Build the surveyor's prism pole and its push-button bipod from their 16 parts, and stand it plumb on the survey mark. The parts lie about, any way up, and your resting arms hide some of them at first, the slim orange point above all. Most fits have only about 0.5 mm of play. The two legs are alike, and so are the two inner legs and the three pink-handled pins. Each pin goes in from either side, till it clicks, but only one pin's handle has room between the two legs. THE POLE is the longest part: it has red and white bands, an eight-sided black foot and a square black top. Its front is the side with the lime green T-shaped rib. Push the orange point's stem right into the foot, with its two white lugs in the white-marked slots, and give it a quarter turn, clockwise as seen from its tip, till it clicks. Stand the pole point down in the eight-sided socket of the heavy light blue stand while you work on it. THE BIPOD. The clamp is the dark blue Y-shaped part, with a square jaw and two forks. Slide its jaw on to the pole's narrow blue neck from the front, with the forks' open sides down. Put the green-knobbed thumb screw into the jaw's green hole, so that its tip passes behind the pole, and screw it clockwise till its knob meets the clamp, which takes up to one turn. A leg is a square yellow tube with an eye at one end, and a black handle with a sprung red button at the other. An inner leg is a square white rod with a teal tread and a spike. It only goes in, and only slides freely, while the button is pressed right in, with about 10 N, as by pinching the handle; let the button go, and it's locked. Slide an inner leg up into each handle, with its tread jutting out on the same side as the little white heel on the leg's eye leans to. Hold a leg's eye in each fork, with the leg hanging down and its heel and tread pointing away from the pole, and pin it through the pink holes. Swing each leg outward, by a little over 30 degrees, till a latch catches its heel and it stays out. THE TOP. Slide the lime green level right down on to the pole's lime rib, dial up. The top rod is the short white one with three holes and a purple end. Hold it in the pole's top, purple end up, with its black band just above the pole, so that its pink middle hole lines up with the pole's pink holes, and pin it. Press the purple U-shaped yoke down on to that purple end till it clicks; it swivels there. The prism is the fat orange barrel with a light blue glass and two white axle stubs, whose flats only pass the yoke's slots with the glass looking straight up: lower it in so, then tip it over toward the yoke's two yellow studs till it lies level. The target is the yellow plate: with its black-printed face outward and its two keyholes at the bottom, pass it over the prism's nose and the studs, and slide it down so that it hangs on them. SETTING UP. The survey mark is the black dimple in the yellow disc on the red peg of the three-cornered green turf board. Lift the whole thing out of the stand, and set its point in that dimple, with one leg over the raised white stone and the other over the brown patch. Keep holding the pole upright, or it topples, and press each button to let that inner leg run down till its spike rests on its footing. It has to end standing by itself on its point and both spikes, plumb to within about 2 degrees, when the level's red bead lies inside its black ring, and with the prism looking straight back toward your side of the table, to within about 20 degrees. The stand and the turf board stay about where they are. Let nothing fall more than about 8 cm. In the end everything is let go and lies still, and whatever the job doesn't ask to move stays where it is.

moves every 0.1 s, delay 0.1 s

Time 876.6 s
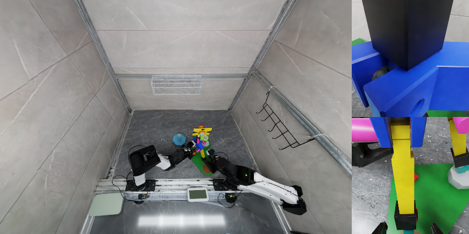C550 R554698316453562563581502559049 L538692339579513560561499420020

R491509504501496501500
R491507503501496501500
R492505503501497501500
R493508503501497500500
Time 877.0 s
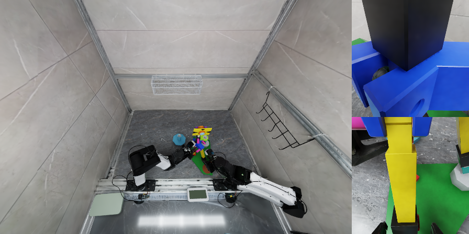C550 R552701318453562563581502559049 L538692339579513560561499420020

R495508503
R495508504
R495507504
R495506502
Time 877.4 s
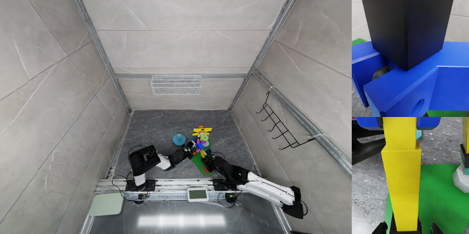C550 R551704319453562563581501559049 L538692339579513560561499420020

R496503501
R497501500
R498501500
R499502499
